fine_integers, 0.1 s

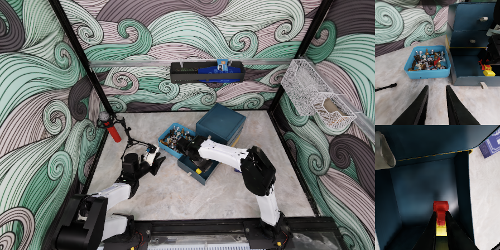R 285 -44 74, 24 -25 -94, -74 -68 -1, 17. L 312 173 119, 72 -60 -33, -64 -77 0, 32. Camera -130 38 871, 65 0 -76, -2 -100 -1
28474,-4437,7380,27170,-11954,4830,1714,31219,17309,11883,21490,-7839,15220,3198

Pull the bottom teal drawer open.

28004,-5243,4586,27117,-11918,4810,0,31129,17303,11798,21506,-7834,15194,3244
